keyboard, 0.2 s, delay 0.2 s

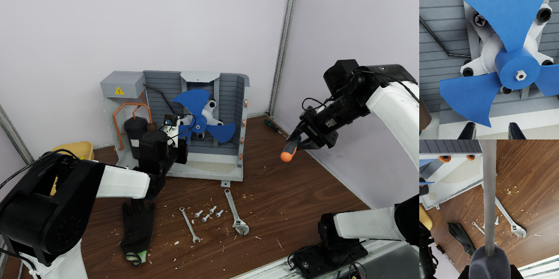R 232 380 500, -48 83 29, 69 56 -46, 24. L -101 451 612, 23 14 96, 97 4 -24, 29. Camera 657, 0 59 80, 100 0 0

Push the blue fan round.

R> x24 L> a1 r5 w23 i1 q1
